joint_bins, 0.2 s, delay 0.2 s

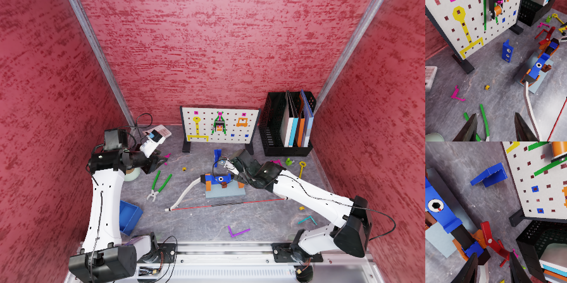R joints 49 84 72 -42 26 -29, 303 -71 202, 68 9 -73, 70 -38 60, 35. L joints 12 70 79 -66 40 45, 290 255 295, 55 -54 -64, -71 -70 -1, 44. Camera -111 64 879, 63 -2 -77, -1 -100 2

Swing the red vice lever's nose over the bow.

124 132 137 118 128 155 92 128 128 128 128 128 128 115
